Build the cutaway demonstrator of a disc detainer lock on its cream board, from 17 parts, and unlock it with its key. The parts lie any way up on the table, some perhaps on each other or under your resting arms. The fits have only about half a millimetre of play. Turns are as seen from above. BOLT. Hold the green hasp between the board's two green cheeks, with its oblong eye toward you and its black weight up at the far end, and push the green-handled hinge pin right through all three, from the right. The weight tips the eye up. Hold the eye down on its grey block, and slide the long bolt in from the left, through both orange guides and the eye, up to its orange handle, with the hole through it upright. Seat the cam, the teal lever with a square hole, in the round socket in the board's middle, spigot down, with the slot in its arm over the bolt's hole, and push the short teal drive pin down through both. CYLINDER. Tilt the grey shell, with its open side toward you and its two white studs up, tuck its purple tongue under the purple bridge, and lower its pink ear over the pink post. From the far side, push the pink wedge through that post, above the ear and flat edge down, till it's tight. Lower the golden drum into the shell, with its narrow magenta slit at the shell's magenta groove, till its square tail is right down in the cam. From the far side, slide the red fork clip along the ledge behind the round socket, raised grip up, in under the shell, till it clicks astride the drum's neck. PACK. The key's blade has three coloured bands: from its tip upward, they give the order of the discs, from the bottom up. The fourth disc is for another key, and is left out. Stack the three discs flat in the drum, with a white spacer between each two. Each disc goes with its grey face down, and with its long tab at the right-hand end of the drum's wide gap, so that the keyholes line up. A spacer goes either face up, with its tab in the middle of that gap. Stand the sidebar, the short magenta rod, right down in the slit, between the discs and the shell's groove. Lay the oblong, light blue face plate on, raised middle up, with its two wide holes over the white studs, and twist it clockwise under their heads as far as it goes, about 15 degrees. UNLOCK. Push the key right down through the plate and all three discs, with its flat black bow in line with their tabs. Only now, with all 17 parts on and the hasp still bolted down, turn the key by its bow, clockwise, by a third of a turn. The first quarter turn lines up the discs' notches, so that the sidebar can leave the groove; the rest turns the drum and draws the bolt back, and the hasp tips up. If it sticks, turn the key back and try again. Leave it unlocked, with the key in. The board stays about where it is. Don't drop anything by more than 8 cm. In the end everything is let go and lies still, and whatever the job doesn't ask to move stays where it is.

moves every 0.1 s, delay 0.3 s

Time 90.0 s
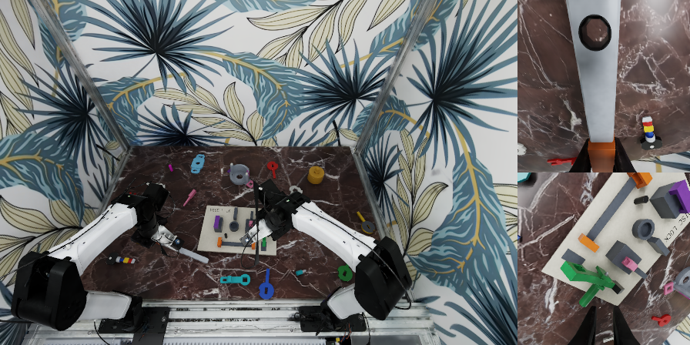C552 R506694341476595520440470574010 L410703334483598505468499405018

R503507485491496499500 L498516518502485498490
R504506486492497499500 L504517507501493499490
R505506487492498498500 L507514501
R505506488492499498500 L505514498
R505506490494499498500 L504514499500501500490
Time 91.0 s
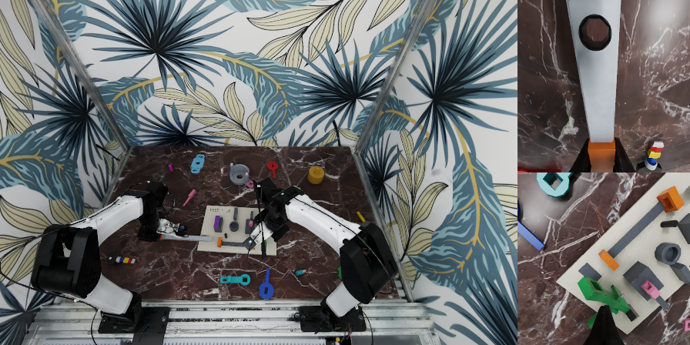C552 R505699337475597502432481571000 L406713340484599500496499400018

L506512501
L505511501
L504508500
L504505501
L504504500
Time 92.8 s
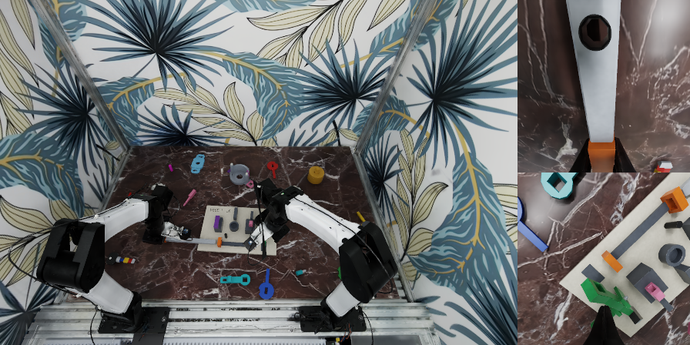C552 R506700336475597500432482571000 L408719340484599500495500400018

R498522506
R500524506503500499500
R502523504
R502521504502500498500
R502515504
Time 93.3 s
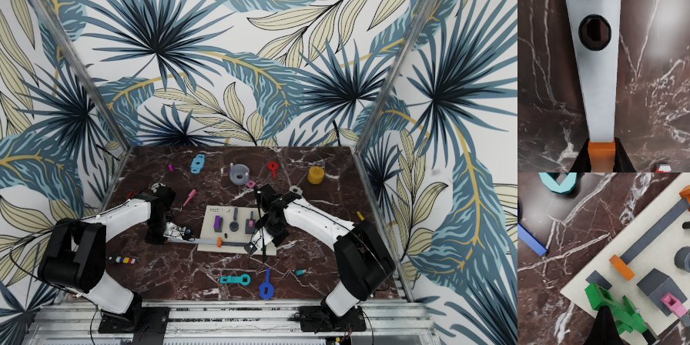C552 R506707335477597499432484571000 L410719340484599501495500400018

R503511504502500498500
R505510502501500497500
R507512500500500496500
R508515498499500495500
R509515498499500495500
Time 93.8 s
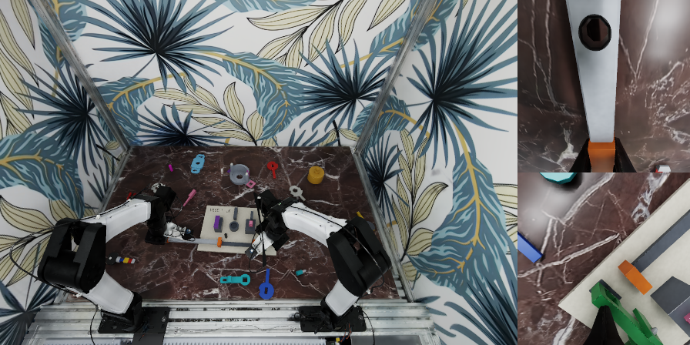C552 R507713334477597498431485571000 L411719340484599501495500400018

R507513499499500496500
R505510500499500496500
R504508501500500497500
R503508501500500497500
R503508501
R503508501500500497500
R504508501500500497500
R503508501500500497500
R503508501500500497500
R503508501500500497500
R503508501500500497500
R503508501500500497500
R504508501500500497500 L499498503
R504508501500500497500 L498495505501500501490
R503508501500500497500 L498493507
R503508501500500497500 L501493508502499502490
R504508501500500497500 L503495507502499502490
R504508501500500497500 L506497505502499502490
R503508501500500497500 L507497505
R503508501500500497500 L508496505
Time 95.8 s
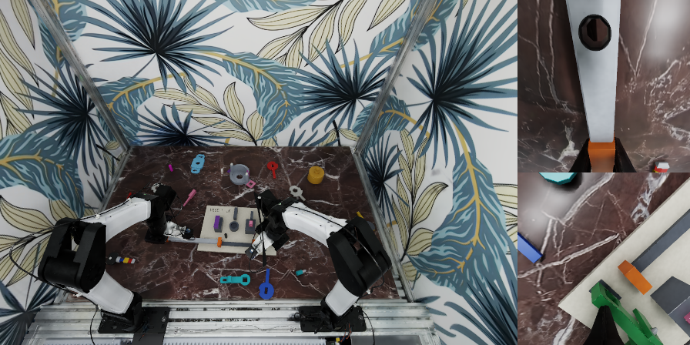C552 R507713334477597498432485571000 L411718340484599500495499400018

R503508501500500497500 L508496505
R503508501500500497500 L509496505
R503508501500500497500 L506496505
R504508501500500497500 L506496505
R504508501500500497500 L507496505
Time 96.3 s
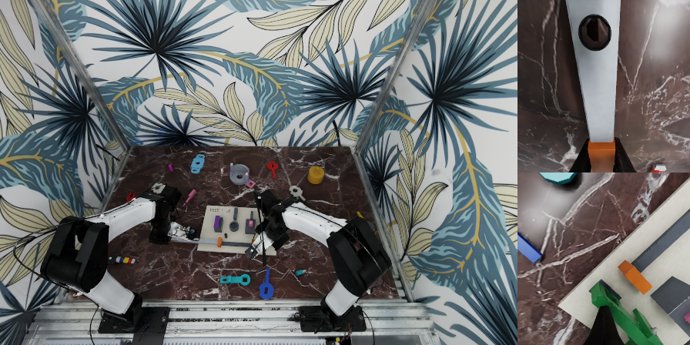C552 R507713334477597498432485571000 L414718340483598500495499400018

R503508501500500497500 L509496505
R503508501500500497500 L510497505
R503508501500500497500 L510497505
R504508501500500497500 L508497505
R504508501500500497500 L507497505
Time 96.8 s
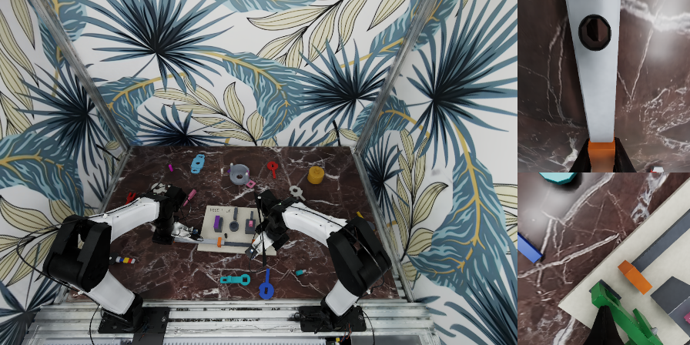C552 R507713334477597498432485571000 L417718340482598500495499400018

R504508501500500497500 L508497504
R504508501500500497500 L509496505
R503508501500500497500 L511497505
R503508501500500497500 L514497505
R504508501500500497500 L514497505
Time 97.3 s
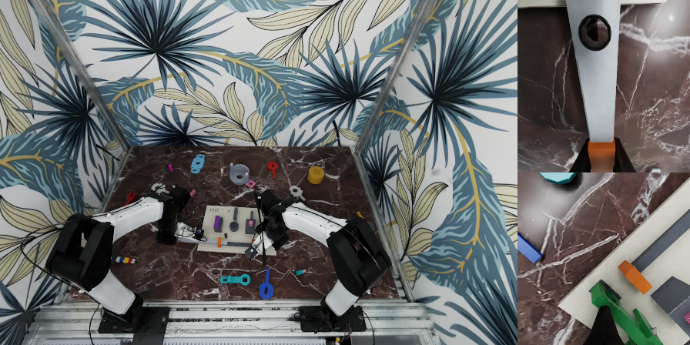C552 R507713334477597498432485571000 L419718340482598500495499400018

R504508501500500497500 L517497505502499498490
R504508501500500497500 L520497505502499496490
R503508501500500497500 L523498504502499495490
R503508501500500497500 L526498504502499494490
R504508501500500497500 L529498504502499492490
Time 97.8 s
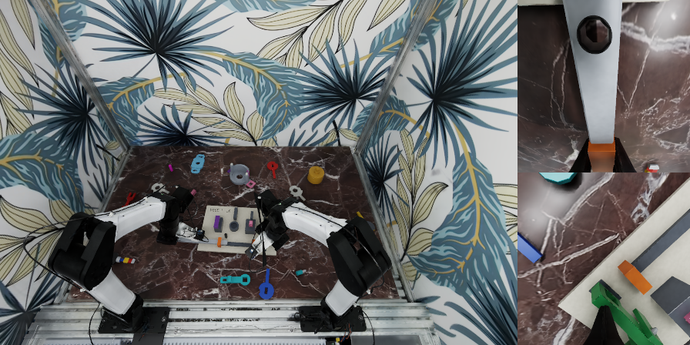C552 R507713334477597498432485571000 L419717340478597500495499400018

R503508501500500497500 L532498504501500491490
R503508501500500497500 L500500500500500500490
R503508501500500497500 L500500500
R503508501500500497500
R503508501500500497500
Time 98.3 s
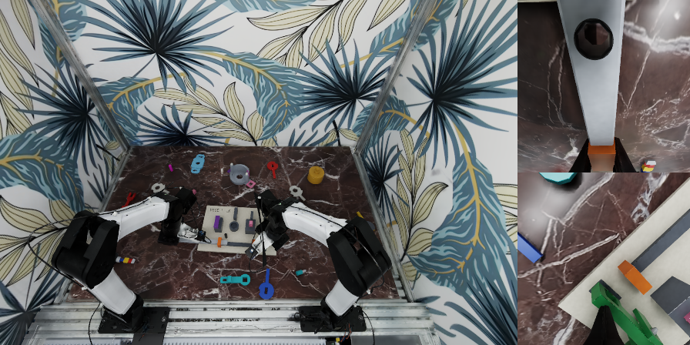C552 R507713334477597498432485572000 L419717339473596500496499400018

R503508501500500497500 L501498501
R503508501500500497500 L499495502502500498490
R503508501500500497500 L499496503502500498490
R503508501500500497500 L499496504503500497490
R503508501500500497500 L499497504503501497490
R503508501500500497500 L500497504503501497490
R503508501500500497500 L500497504503501497490
R503508501500500497500 L500497504503501497490
R503508501500500497500 L499497504504501497490
R503508501500500497500 L499497504504501497490
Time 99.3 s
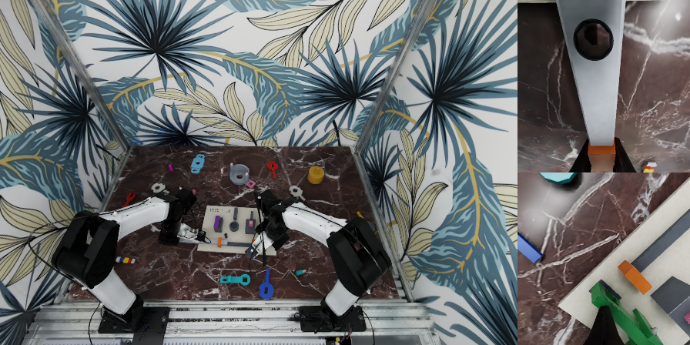C552 R507713334477597498432485572000 L419718339474597500496499400018

R503508501500500497500 L499497504504501497490
R503508501500500497500 L499497504503501497490
R503508501500500497500 L500497503502501497490
R503508501500500497500 L500497502502501497490
R503508501500500497500 L504497503502500497490
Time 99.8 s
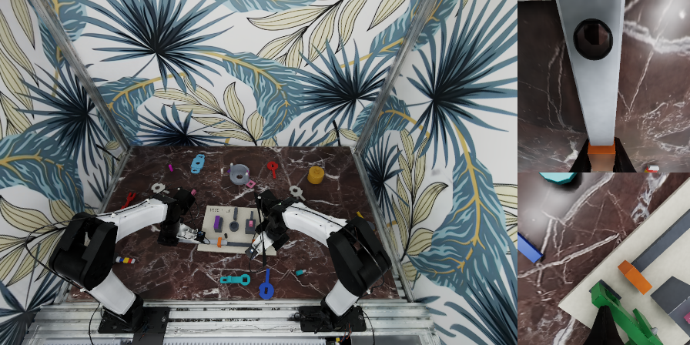C552 R507713334477597498432485572000 L419718340475597502495501400018

R503508501500500497500 L508497503
R503508501500500497500 L511496504500500498490
R503508501500500497500 L510496504
R503508501500500497500 L511496504
R503508501500500497500 L513497504
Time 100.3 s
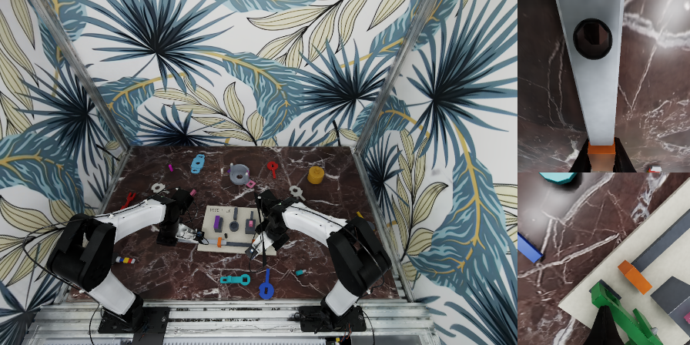C552 R507713334477597498432485572000 L418718340476597503495502400018

R503508501500500497500 L515497505
R503508501500500497500 L518497505501500498490
R503508501500500497500 L521497505502500499490
R503508501500500497500 L524498506
R504508501500500497500 L524499507503501498490
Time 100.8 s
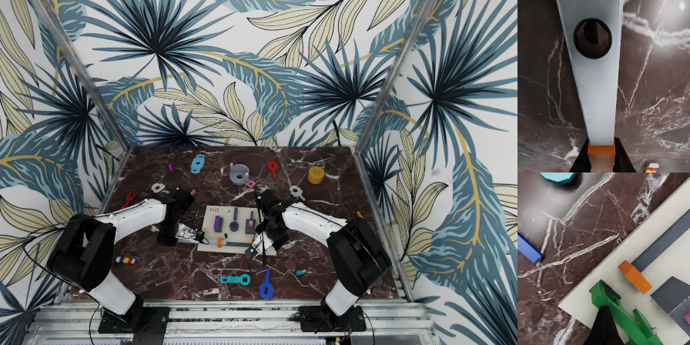C552 R507713334477597498432485572000 L418717339475597502495501400018

R503508501500500497500 L527499508503501497490
R503508501500500497500 L530499508503501495490
R503508501500500497500 L532500508503501494490
R503508501 L535500509503502493490
R502508501 L537500509503502492490
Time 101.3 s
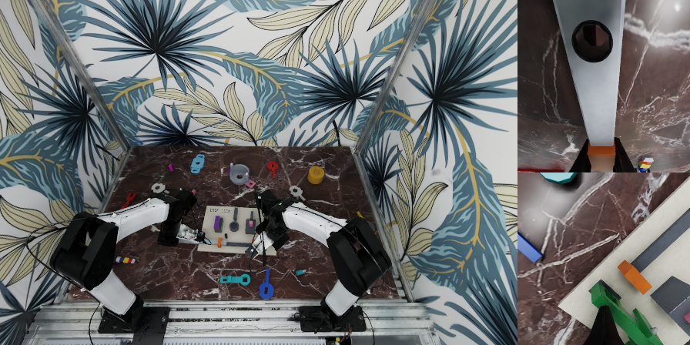C552 R507713334477597498432486572000 L418717338471596501497500400018

R502508501 L540500509503502490490
R502508501 L542500509503502489490
R502508501 L544500510503503489490
R502508501 L547500511503503488490
R501508501 L549500512503503488490
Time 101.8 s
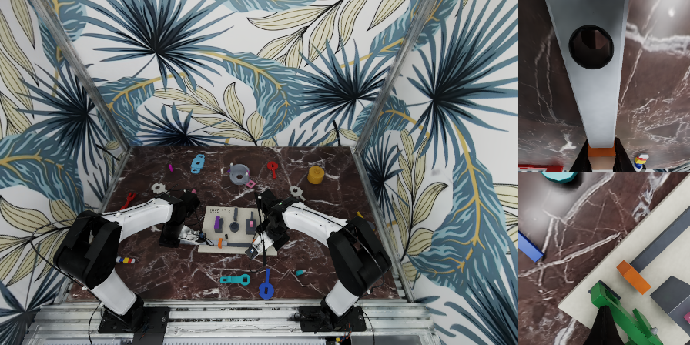C552 R507713334478597498432486572000 L419717337467594500498499400018

R501508501 L551500512503504487490
R500508501 L552500513504504486490
R500508502 L553500513504504485490
R499508501 L500500500500500500490
R498508501 L500500500
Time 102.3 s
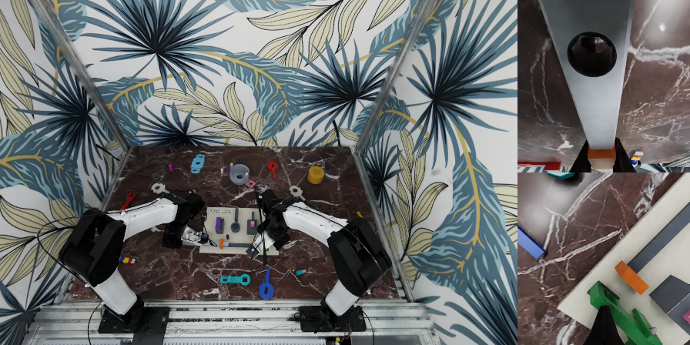C552 R508713335478598498432487572000 L420717336463593498500498400018

R498508501 L502500501
R498508501 L503499502
R498508501 L503499502
R498508501 L502497503
R498508501 L501495504502501499490
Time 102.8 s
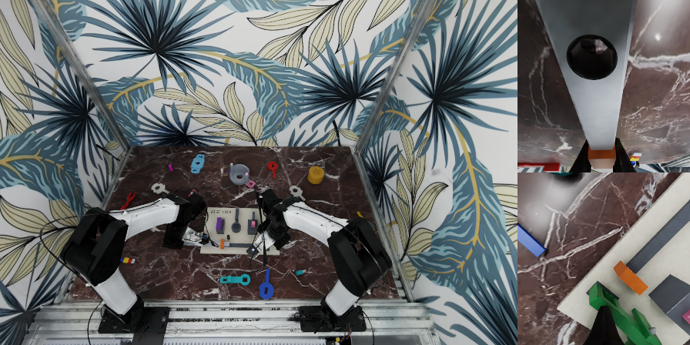C552 R509713335479598498432487573000 L421717336463593498500498400018

R498508501 L500495504503501498490
R498508501 L501496505504501498490
R498508501 L501496505504501498490
R498508501 L501497505503501498490
R498508501 L501497505504501498490
R498508501 L501497504504501498490
R498508501 L501498504504500498490
R498508501 L501498504504500498490
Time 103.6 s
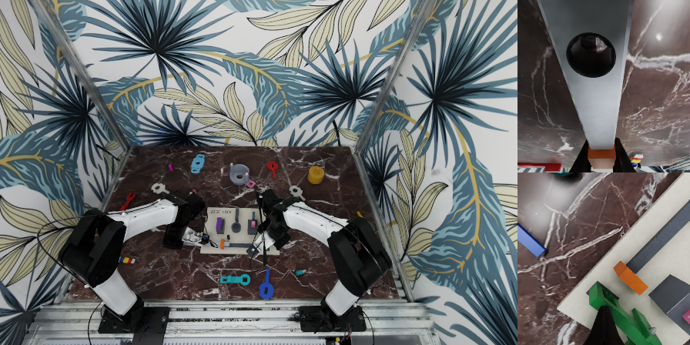C552 R509713335479598498432487573000 L421717336464593500499499400018

R498508501 L500498504503500498490
R498508501 L500498504503500497490
R498508501 L500498503503500498490
R498508501 L500499503504500498490
R498508501 L499499503503500498490
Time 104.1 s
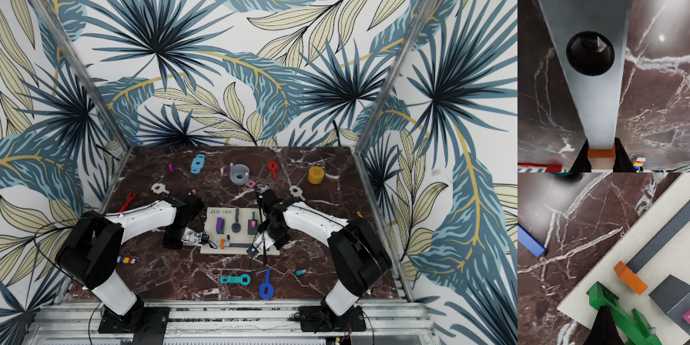C552 R509713335479598498432487573000 L421718336466594502498502400018

R498508501 L499499502503500499490
R498508501 L502498503
R498508501 L505497503
R498508501 L507496504
R498508501 L506496504
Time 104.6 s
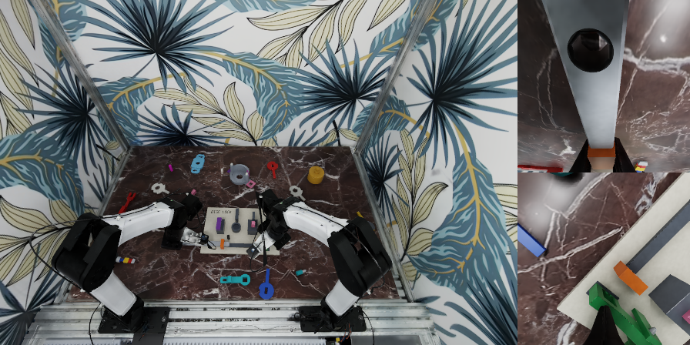C552 R509713335479598498432487573000 L421718337468595504498504400018

R498508501 L508496504
R498508501 L509496504
R498508501 L512496504
R498508501 L515496505
R498508501 L518496505502500500490
R498508501 L521497507
R498508501 L524498508503501500490
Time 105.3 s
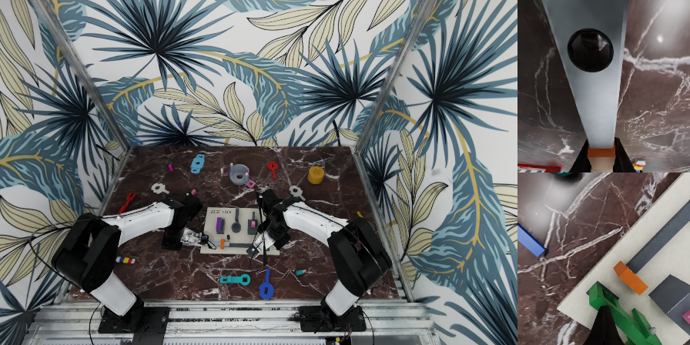C552 R509713335479598498432487573000 L421718336468595503499503400018

R498508501 L524499509504501499490
R498508501 L526499509504502498490
R498508501 L529500511504502497490
R497508501 L532500512505503496490
R497508501 L534500513505503496490
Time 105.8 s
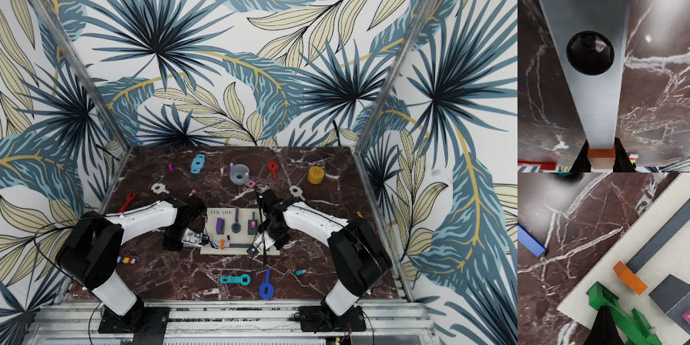C552 R509713335479598498432487573000 L421717334464593500502500400018

R497508501 L536500513505503494490
R497508501 L536500514505503493490
R496508501 L539500514505504492490
R496508501 L542500515505504491490
R496508501 L544500515505504491490
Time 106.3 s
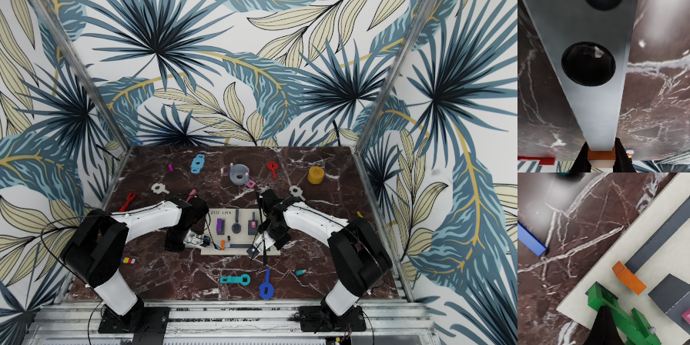C552 R509713335480598498432487573000 L422717333460592499503500400018

R496509501 L500500500500500500490
R495509501 L500500500
R495509501
R495508501 L503497501
R495508501 L503497501
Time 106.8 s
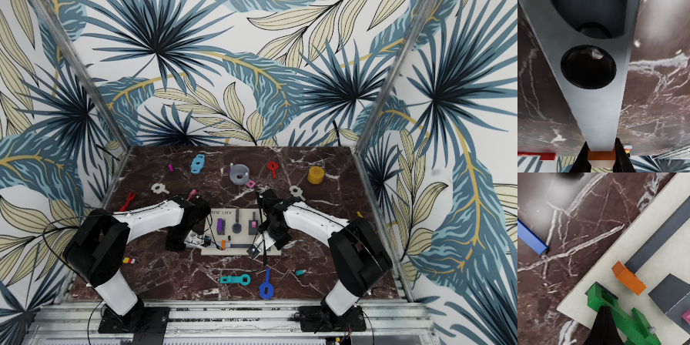C552 R509713335480598498433488573000 L422716333458591498503500400018

R495508501 L503497501
R495508501 L502495502
R495508501 L501493503502501499490
R495508501 L500493504
R495509501 L500494505503501499490
R495509501 L500494504503501499490
R495508501 L501494504503501499490
R495509501 L501494504504501499490
R495508501 L500494505504501499490
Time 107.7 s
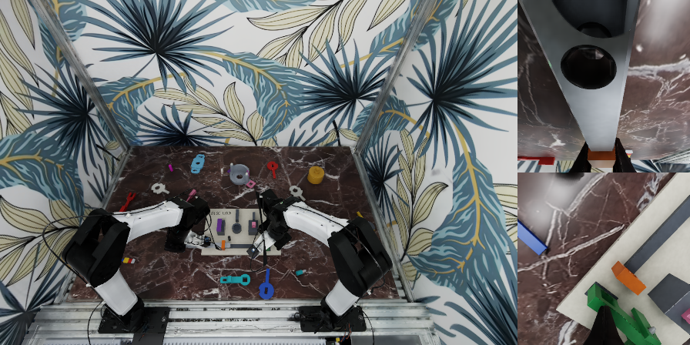C552 R509713335480598498433488573000 L422717333460591498503500400018

R495508501 L500494505504501499490
R495509501 L500495505504501499490
R495508501 L500495505504501499490
R495508501 L500496505504502499490
R495508501 L499496505504501499490
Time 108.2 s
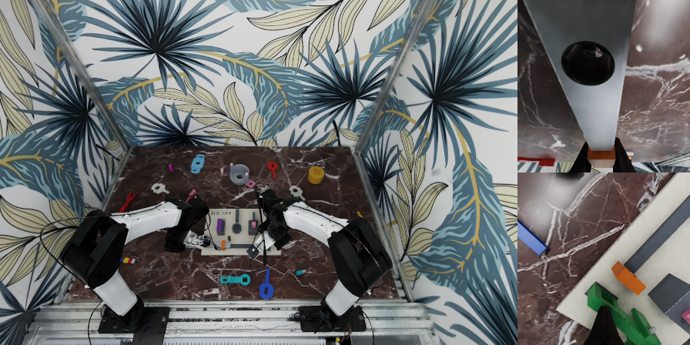C552 R509713335480598498433488573000 L422717333461592499503500400018

R495508501 L499496505504501500490
R495509501 L499496505504501500490
R495508501 L499496505504501500490
R495508501 L499496505504501500490
R495508501 L499496504504501500490
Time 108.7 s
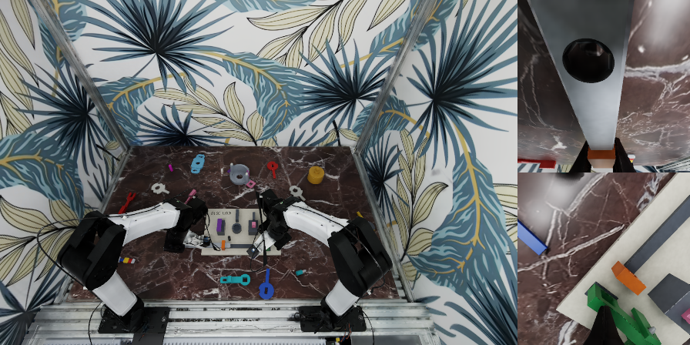C552 R509713335480598498433488573000 L422717334463593501502502400018

R495508501 L498496504504501500490
R495508501 L498496504504501500490
R495509501 L498497503504501500490
R495509501 L498497503503501500490
R495508501 L501497504
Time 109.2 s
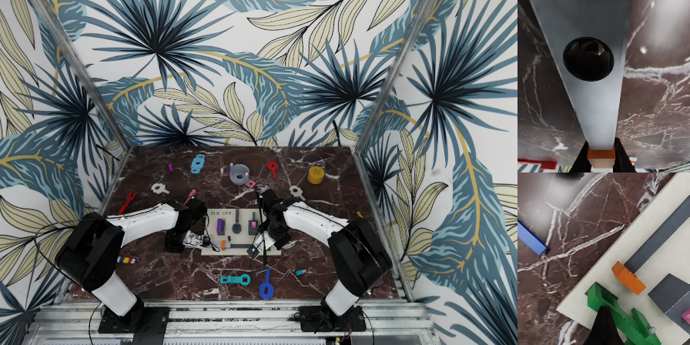C552 R509713335480598498433488573000 L422718334464593503501503400018

R495508501 L504497505
R495508501 L506496506
R495508501 L506496506
R495508501 L507496506
R495508501 L509496506
R495509501 L512496507
R496508501 L515496507502500502490
R496508501 L517497509503501502490
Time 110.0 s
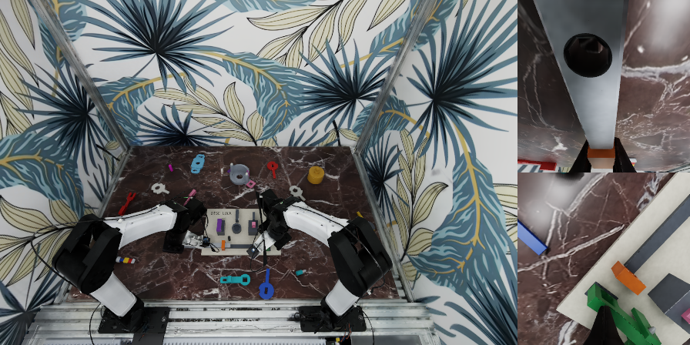C552 R509713335480598498433488573000 L422718333465594503502504400018

R496508501 L520498510503501501490
R495508501 L523499511504502500490
R495509501 L523501513505503500490
R495509501 L525503512505503499490
R495509501 L528504512505503498490
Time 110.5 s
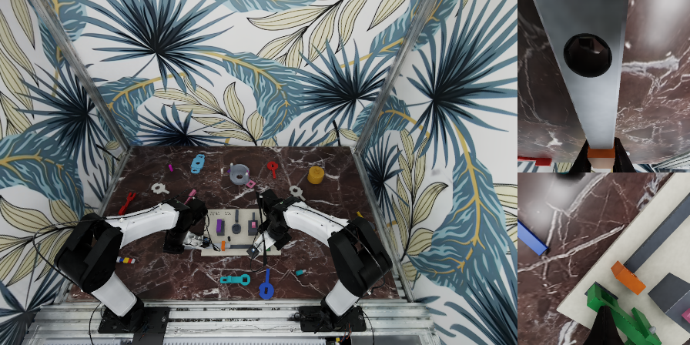C552 R509713335480598498433488573000 L422716332462593500504502400018

R495509501 L530504512504503497490
R495509501 L533504513504503497490
R495509501 L535505514505503495490
R495509501 L535506514505503494490
R494509501 L538507514505504493490
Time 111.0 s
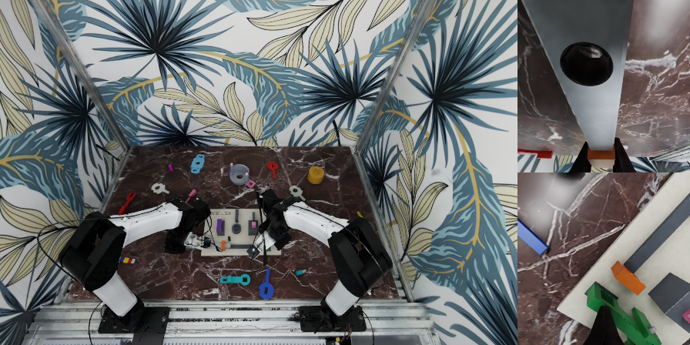C552 R510713335480598498433488573000 L422715331458591500505502400018

R494509501 L541508515505504493490
R494509501 L543509516506504493490
R494510501 L546511516506504492490
R493510501 L500500500500500500490
R493510501 L500500500
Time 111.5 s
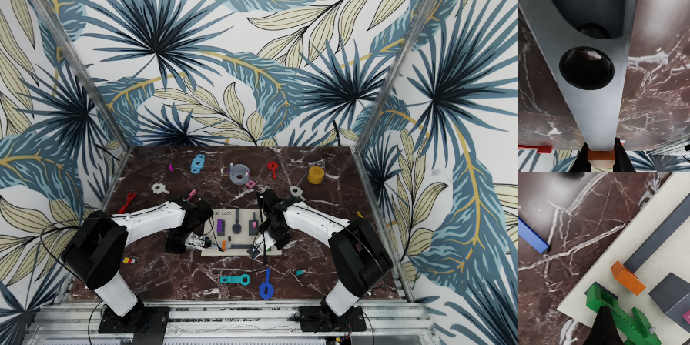C552 R510713335481598498433488573000 L423713331455590498506501400018

R492510501
R493510501 L503500501
R493510501 L503499501
R493510501 L502498502
R493510501 L501496504502500498490
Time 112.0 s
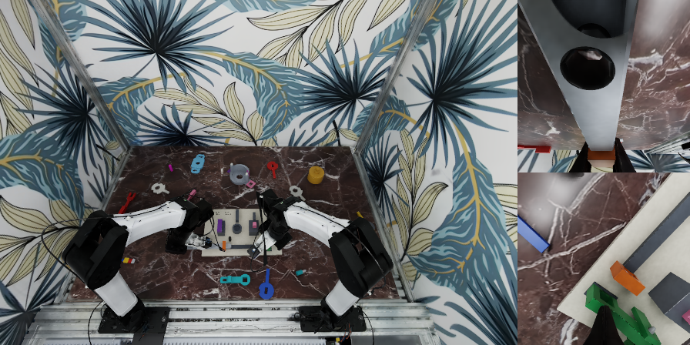C552 R510713335481598499433488573000 L423713330456590497506500400018

R493510501 L501497504
R493510501 L501497504502501498490
R493510501 L502498504
R493510501 L502498504
R493510501 L502500503
R493510501 L503502502501501500490
R493510501 L502502502
R493510501 L502502502
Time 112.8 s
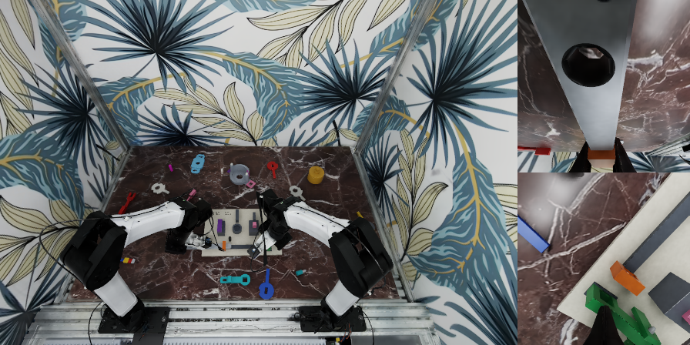C552 R510713335481598498433488573000 L423713330457590498506500400018

R493510501 L502502502
R493510501 L502502502
R493510501 L502502503501501500490
R493510501 L502502503
R493509501 L502503503
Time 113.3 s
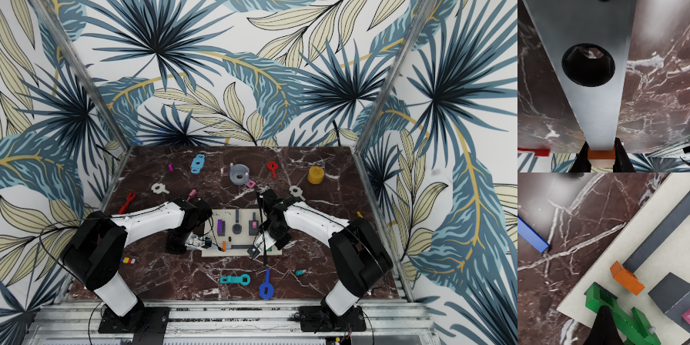C552 R510713335481598498433488573000 L423714330458591498506500400018

R493509501 L501503503501501499490
R493510501 L501503503
R493509501 L502503503
R493509501 L502502503
R493509501 L502502503502501499490
R493509501 L501503503
R493509501 L501503504
R493509501 L501502504
R493509501 L502501504
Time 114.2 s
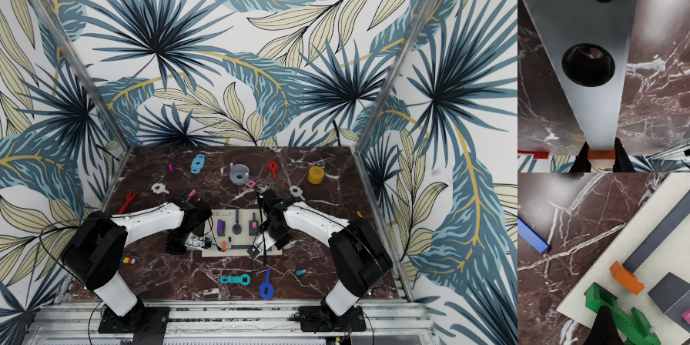C552 R510713335481598498433488573000 L423715330458591498506500400018

R493509501 L501501504502501499490
R493509501 L501502504
R493509501 L501502504
R494509501 L501501504
R494509501 L501501504502501499490
R494509501 L501501504502502499490
